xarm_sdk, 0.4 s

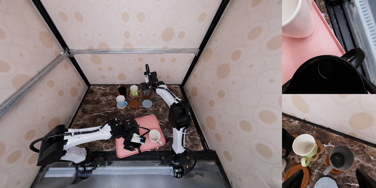R 548 -113 203, 71 27 -65, 37 -93 1, 95. L 91 -27 86, -16 -46 -87, -95 31 1, 95. Camera -61 -58 798, 64 -1 -77, -1 -100 0
right.set_servo_cartesian([548.1, -113.0, 203.5, 178.8, -49.3, 22.7])
right.set_gripper_position(843)
left.set_servo_cartesian([91.3, -27.3, 85.8, 179.4, -29.1, -107.5])
left.set_gripper_position(846)

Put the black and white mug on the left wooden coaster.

right.set_servo_cartesian([498.9, -165.0, 208.6, 179.4, -43.5, 26.4])
right.set_gripper_position(850)
left.set_servo_cartesian([94.1, -33.2, 78.0, 180.2, -28.6, -106.1])
left.set_gripper_position(850)
